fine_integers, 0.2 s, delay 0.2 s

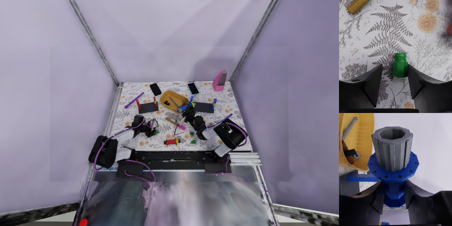R 350 -108 159, 87 50 -5, 4 3 100, 34. L 208 148 29, 26 -74 -62, -95 -30 -4, 49. Camera -174 11 958, 51 2 -86, 1 -100 -2
35006,-10751,15882,9388,16325,15384,3368,20831,14784,2854,19628,-14730,9874,4938

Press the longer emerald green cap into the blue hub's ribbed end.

35005,-10752,15882,9396,16331,15402,0,19618,14893,1806,19724,-14543,9422,4920
